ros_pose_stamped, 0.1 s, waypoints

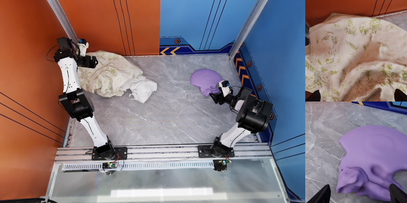R 366 -361 65, 77 46 -43, 52 -85 1, 75. L 494 424 239, 63 -15 -76, -21 -98 2, 93. Camera -187 43 955, 48 1 -88, -2 -100 -2
right_pose: {position: {x: 0.3659, y: -0.3615, z: 0.0655}, orientation: {x: -0.814, y: -0.232, z: -0.514, w: 0.139}}
right_gripper: {position: 0.0745}
left_pose: {position: {x: 0.4942, y: 0.4242, z: 0.2389}, orientation: {x: 0.934, y: -0.096, z: 0.341, w: 0.045}}
left_gripper: {position: 0.0935}

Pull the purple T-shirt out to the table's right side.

right_pose: {position: {x: 0.3246, y: -0.3817, z: 0.1131}, orientation: {x: -0.811, y: -0.240, z: -0.511, w: 0.158}}
right_gripper: {position: 0.0746}
left_pose: {position: {x: 0.4944, y: 0.4244, z: 0.2392}, orientation: {x: 0.933, y: -0.096, z: 0.344, w: 0.045}}
left_gripper: {position: 0.0940}
